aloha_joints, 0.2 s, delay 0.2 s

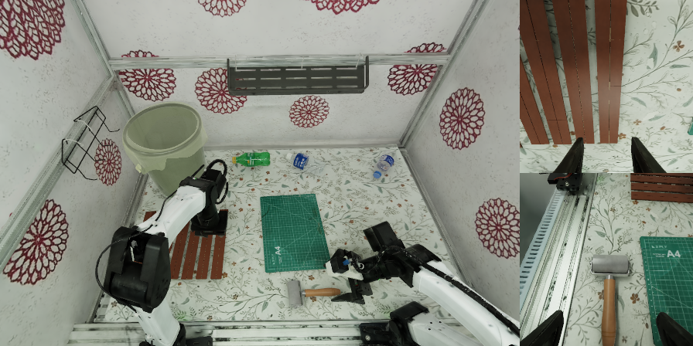R joints 18 54 29 -46 -47 -64, 128 -135 114, 0 76 -65, 100 0 1, 88. L joints -19 102 77 -64 0 -14, 306 199 99, 1 -1 -100, -9 -100 1, 43. Camera -104 68 878, 64 -3 -77, -7 -100 -2
[-0.326, 1.787, 1.343, -1.124, 0.008, -0.250, 0.46, 0.306, 0.942, 0.499, -0.801, -0.827, -1.110, 0.93]

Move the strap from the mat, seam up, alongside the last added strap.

[-0.337, 1.778, 1.363, -1.148, 0.006, -0.264, 0.45, 0.306, 0.942, 0.499, -0.801, -0.827, -1.110, 0.93]
